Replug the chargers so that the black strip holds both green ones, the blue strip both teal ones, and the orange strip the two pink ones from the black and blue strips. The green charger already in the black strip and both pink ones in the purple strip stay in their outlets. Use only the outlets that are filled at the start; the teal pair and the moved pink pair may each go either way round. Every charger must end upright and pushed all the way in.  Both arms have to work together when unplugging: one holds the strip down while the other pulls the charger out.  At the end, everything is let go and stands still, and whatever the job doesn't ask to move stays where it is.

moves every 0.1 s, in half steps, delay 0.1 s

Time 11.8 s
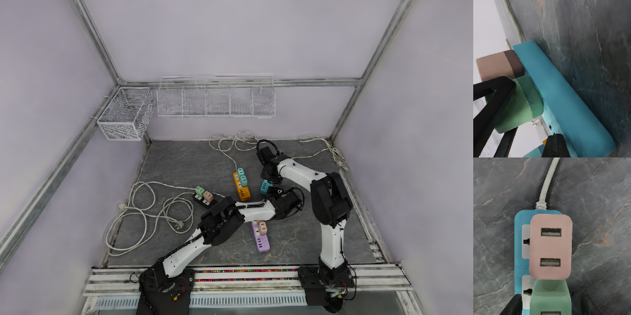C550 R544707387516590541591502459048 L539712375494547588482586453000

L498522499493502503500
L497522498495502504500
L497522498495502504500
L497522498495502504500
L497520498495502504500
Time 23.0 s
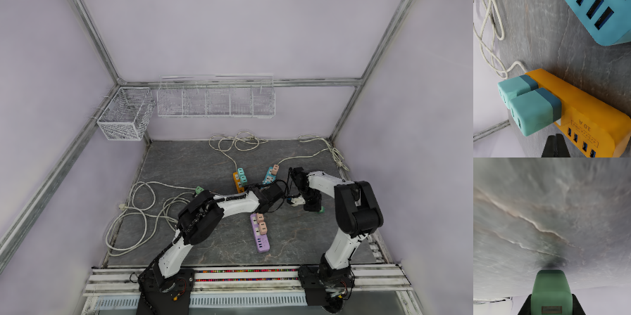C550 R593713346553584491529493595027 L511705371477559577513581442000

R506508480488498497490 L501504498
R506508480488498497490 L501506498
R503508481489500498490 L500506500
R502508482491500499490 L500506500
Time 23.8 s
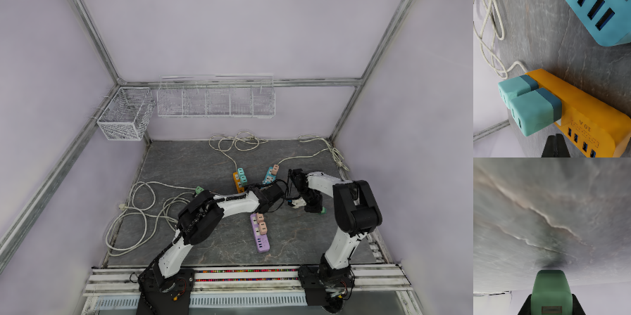C550 R595713345556582488527495596027 L511705371477559577513581442000

R493506493497502505490 L500504500
R494506494 L501504498
R494504494 L501504498
R496504495 L500504500
R496504495
R495504497 L500504500
R495504497 L501504498
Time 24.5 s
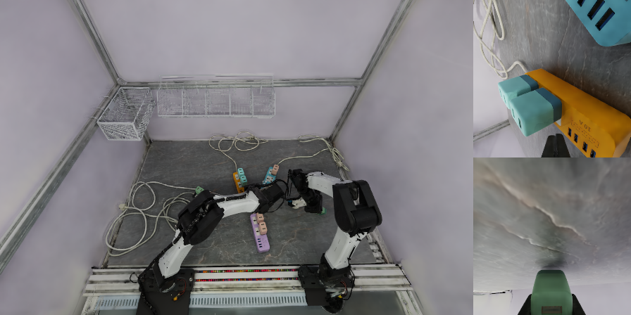C550 R595713344557582488527496596027 L511705371477559577513581442000

R494504498 L501504498
R496504499
R496504499
R496504499
R496504499
R496504499
R496504499
R496504499
R496504499
R496504499
R496504499501502503514 L489490495
R496504499501502503506 L478480490
R496504499 L456464480
R503490509507500497500 L438444471
R509482515509498494500 L452434478504502493500
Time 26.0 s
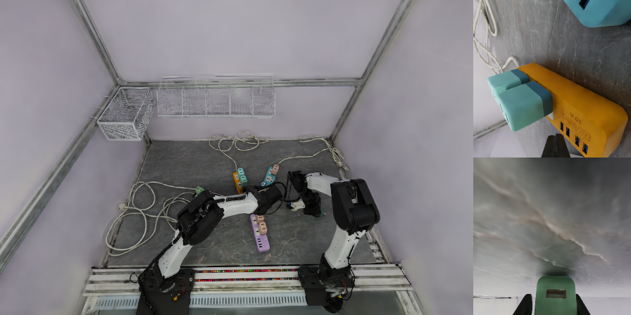C550 R593716342552584483529502596032 L506707368475560576510579440000

R509482515509498494520 L468434491505502492500
R509482515509498494520 L476452496504502493500
R507468514509498494511 L482474495
R506454513508498496500 L484480495
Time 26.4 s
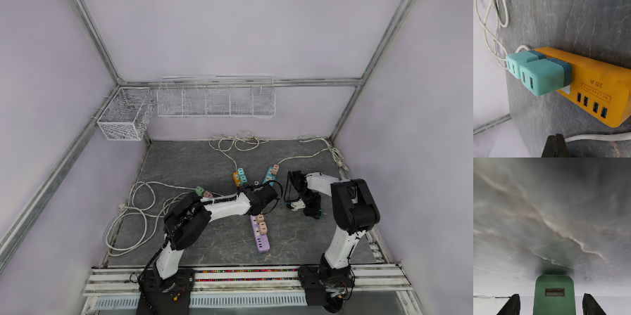C550 R594715342553583484528500596052 L503700367477560577513580442000

R501442513511506502500 L489476498
R495436511512514508500 L491476499
R480442516516524515500 L491476499
R466454519518532524500 L491476499
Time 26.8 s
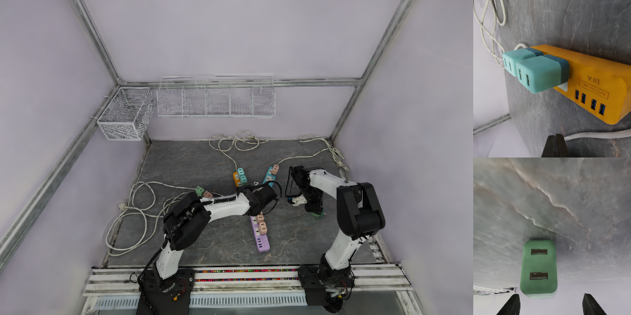C550 R593706345551585488532494595052 L502700366477560577512580441000

R447460525520536528500 L493476500
R434460531521538530500 L496484502
R443470525517530525500 L497494501
R435472526513526523500 L498504499
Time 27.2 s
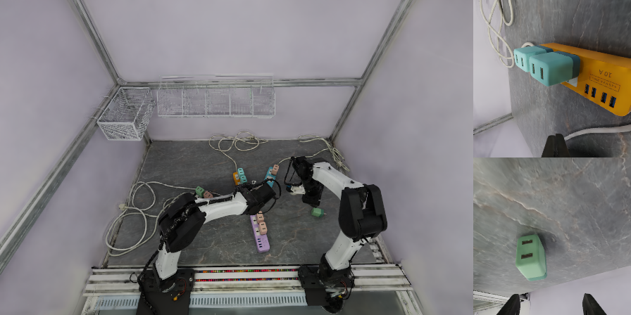C550 R586699351539592492548487587052 L502697366479559578514581442000

R429476528511526524500 L498506499
R422474535512526525500
R419478540512528525496
R415484538509528523500
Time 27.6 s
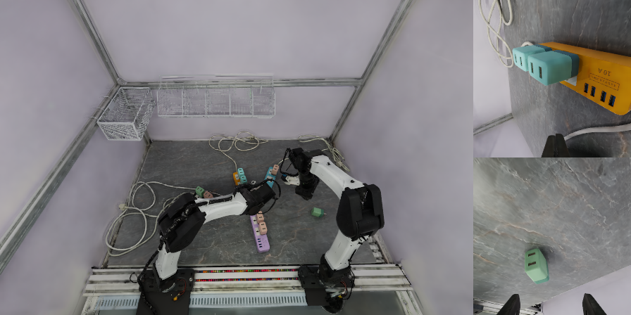C550 R577693356530595496559485580051 L501697366478559578513581442000

R413484541509528523500
R433492530507522519500
R434492528507522519500
R427492531507522519500
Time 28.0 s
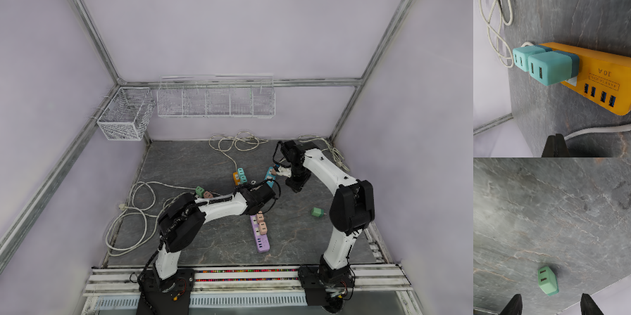C550 R567690361522598499568486572049 L501697366478559578513581442000

R411488544511524519500
R426494535510518518500
R428498534510520518500 L498500499
R425498534510522518500 L495498497
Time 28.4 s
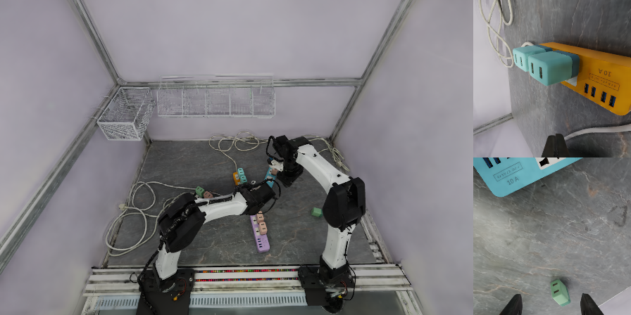C550 R556687366516599503574486565049 L501697366478559578513581442000

R409496548513524520500 L493496496
R423502538510518518500 L493494496
R420506534508520520500 L484484495
R419508535510522521500 L475474491
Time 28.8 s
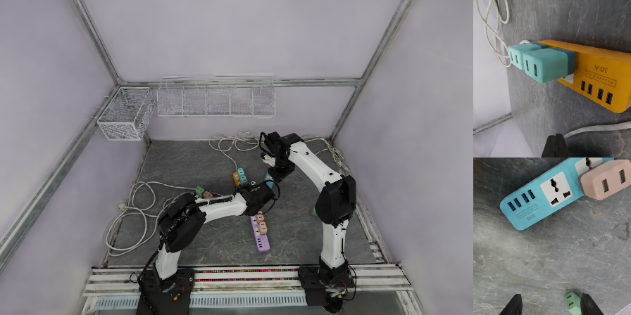C550 R546686370510599507581488558049 L500698366478560577512580441000

R404508544515524522500 L467468485
R418510537511518519500 L478470490
R414514537513520520500 L502490501
R411520540516522523500 L524512511
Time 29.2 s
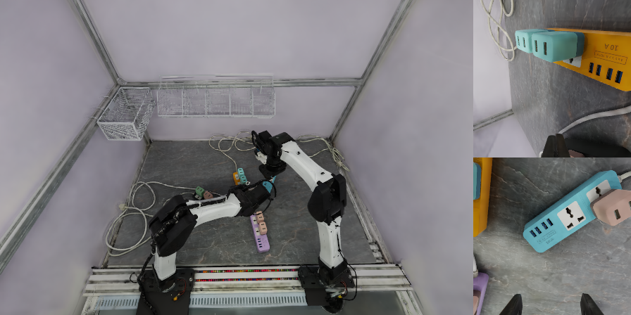C550 R536686374506599510586490550049 L496694364478559578514581442000

R397522547520524525500 L537526517
R412518543516518523500 L537526517
R413524541516518523500 L546530518
R421526537516518523500 L550526519
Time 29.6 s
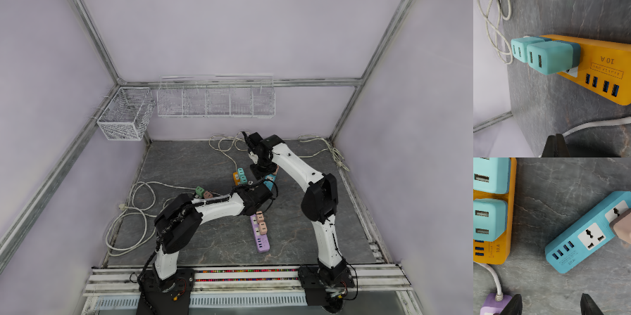C550 R525689376501599515591492542049 L499698366477560577513580442000

R421528537516518523500 L555526522
R424530532516516520500 L548526517
R434532528512514518500 L540524512
R447530525512510515500 L533518508
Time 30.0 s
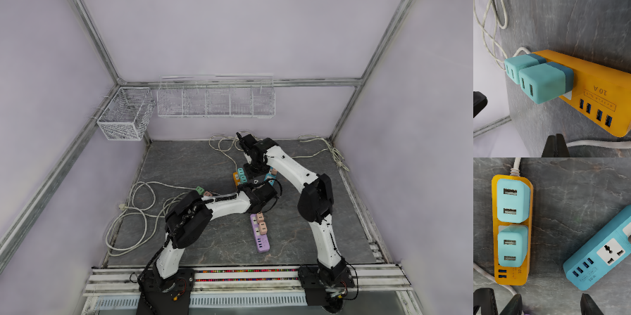C550 R517691378496598521594496534049 L505702369477560577513580442000

R457530525510510514500 L531514508
R461528522509508511500 L529514507
R460524524509506511500 L529514507
R460524521509506511500 L528516504
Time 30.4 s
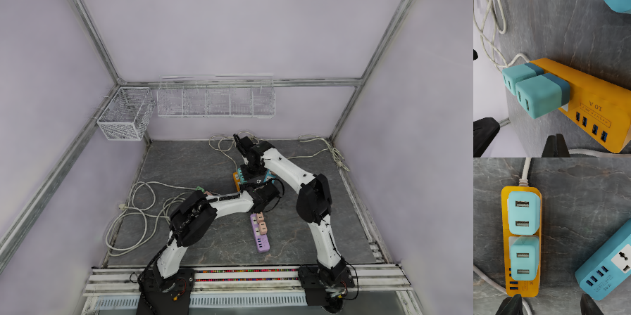C550 R514693379494597524595498530049 L507703371478560577513580442000

R462528521508504510500 L527516503
R464530519506504509500 L527516503
R468528520507504507500 L522514503
R472524520507502507500 L518512502
